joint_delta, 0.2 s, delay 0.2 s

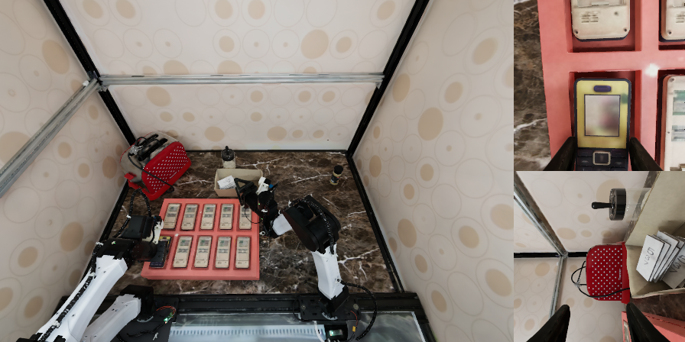R joints 36 119 49 70 -4 90, 422 14 138, 77 64 -1, -1 0 -100, 56. L joints -6 48 31 -53 -2 -3, 176 293 71, 34 0 -94, -4 -100 -1, 48. Camera -129 -55 885, 64 -1 -77, -1 -100 0

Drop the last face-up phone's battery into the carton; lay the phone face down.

R500500500500500500501 L476534628407499492489
